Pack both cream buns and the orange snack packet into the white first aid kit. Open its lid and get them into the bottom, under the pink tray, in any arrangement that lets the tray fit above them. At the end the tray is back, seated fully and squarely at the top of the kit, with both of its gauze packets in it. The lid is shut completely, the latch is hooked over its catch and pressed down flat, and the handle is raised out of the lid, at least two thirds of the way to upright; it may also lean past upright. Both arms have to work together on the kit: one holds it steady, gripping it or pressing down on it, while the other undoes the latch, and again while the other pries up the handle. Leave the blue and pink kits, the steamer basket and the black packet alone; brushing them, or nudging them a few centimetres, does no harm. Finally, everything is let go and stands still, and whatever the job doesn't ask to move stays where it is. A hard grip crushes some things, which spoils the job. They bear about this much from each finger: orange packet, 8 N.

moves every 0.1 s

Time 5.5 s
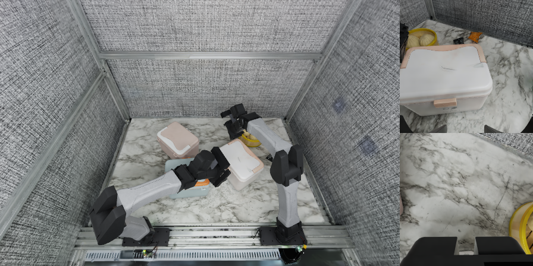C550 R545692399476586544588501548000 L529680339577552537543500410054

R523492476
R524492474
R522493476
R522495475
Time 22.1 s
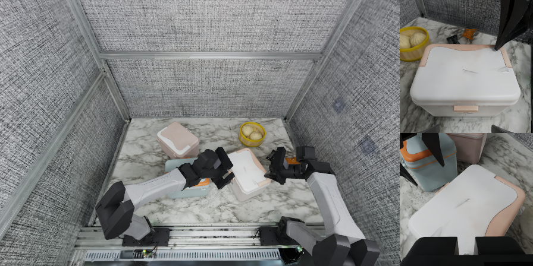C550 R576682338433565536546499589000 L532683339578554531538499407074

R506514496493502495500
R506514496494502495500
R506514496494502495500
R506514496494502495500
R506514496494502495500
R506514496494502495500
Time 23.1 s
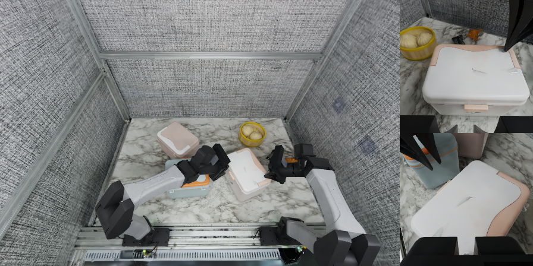C550 R576682337434569529546506589000 L530681345578554533540499408017

R506472521497499505500 L506495523500501501485
R509476541501497510500 L507503518499502502495
R508486539501496510500 L507505512
R507494539503495510500 L508506510499501501496
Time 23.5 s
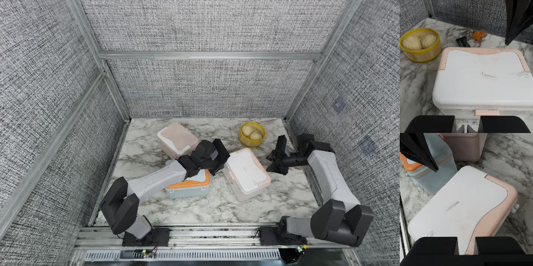C550 R579679344429567523545518587000 L530682349577555533539499408002

R508496541505495510500 L509506509
R510501545505496510500 L509506509
R511505545505496511500 L509507509
R512506544505496511500 L509509508
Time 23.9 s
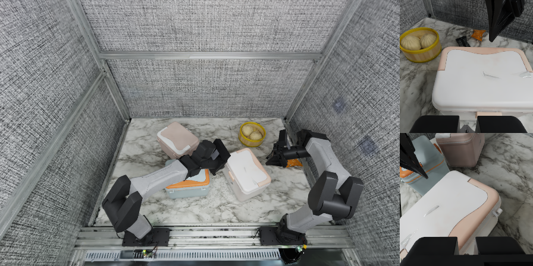C550 R582683356422559518540526588000 L531683350578554533539500408000

R512507544505496511500 L509511507
R507510543506496512500 L507511506
R502511538506496512500 L506510504
R499509533506497512500 L505509503
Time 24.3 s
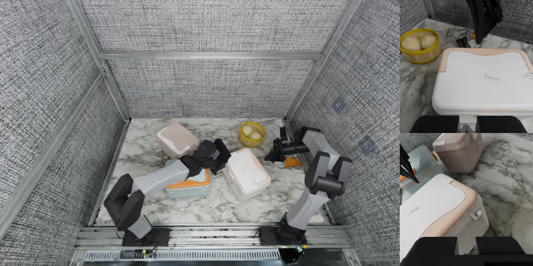C550 R584690365414550514533534588000 L532684351578554533539500408000

R500505528506498510500 L505508503
R496499521507498507500 L505508503
R492496515507499505500 L505508503
R490494511506499503500 L504505503
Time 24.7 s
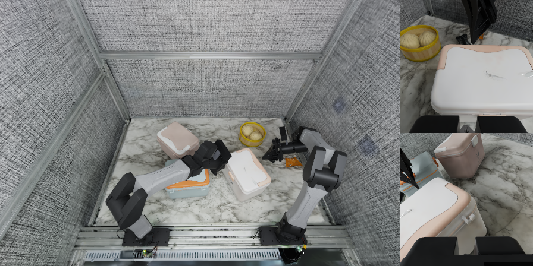C550 R583693369411543513530534589000 L532687351577555532539499408000

R489495509504499503500 L504499502
R487496505502499503500 L504494502
R487497503501499503500 L502495502
R487497502501500503500 L501498501
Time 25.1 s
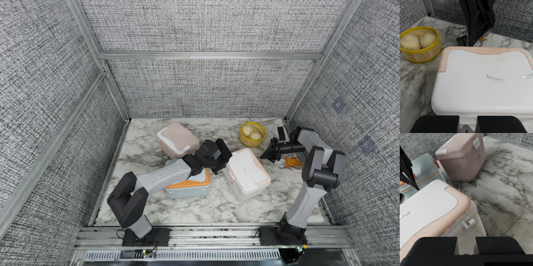C550 R581693369410541513528533590000 L533686352577555532539499408000

R488496502
R490494502
R493490503
R495489504
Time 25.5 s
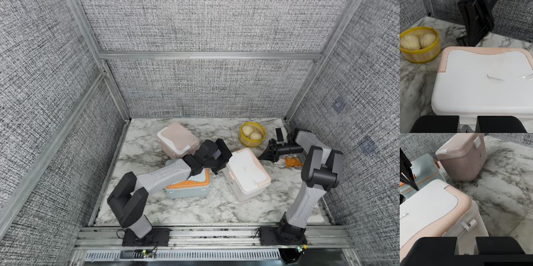C550 R579695369409541512528535589000 L533686352577555532539499408000

R496489504503500501500
R496489504503500501500
R496489505503500501500
R497490504503500501500
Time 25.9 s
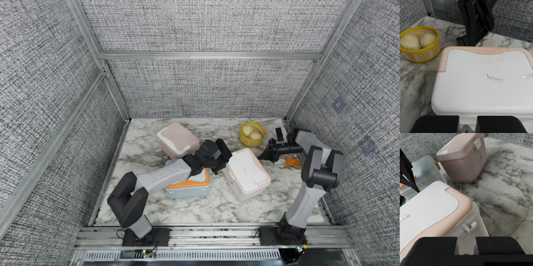C550 R578694369409540512528535589000 L533686352577555532539499408000

R498492504
R500494504
R500496504
R501497503
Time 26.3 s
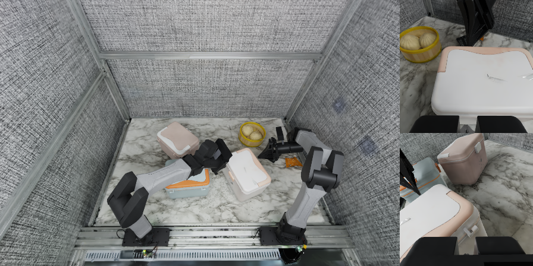C550 R578692370409539513528534590000 L533686352577555532539499408000

R501499502
hold
hold
hold
R497500499 L505505503
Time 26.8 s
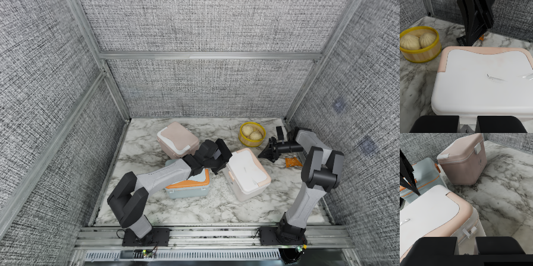C550 R578692370409539513528533590000 L533686352577555532539499408000

R494500498500499500500 L509509504500501500500
R492499496 L510510505
R490499495499498500500 L507505502
R490500493 L505499500
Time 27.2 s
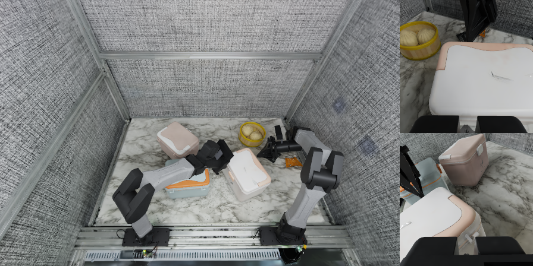C550 R576691370409539512526532591000 L534690354576556531539498408000

R491502493 L505495500
R494504493 L507495501
R496505492496500501500 L509497501
R496506492496500501500 L511498501
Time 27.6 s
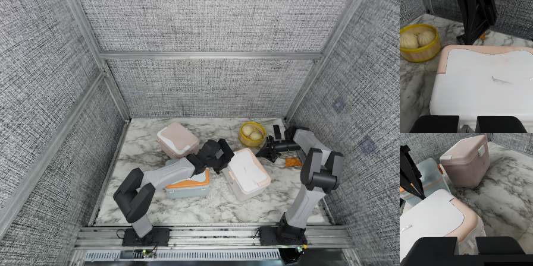C550 R574690370409540512526531592000 L536689354577556532539499408000

R495506492497500501500 L511500501
R495506492496500501500 L508499501
R496506492496500501500 L506499499
R498505493497501501500 L505499498
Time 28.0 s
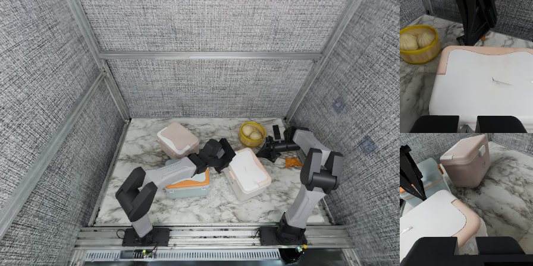C550 R574690370409540512526531592000 L537689355577555532539499408000

R498505493497500501500 L505499498
R498505492496500501500 L505499498
R498506493497500501500 L505500498
R498506494497500500500 L505500498
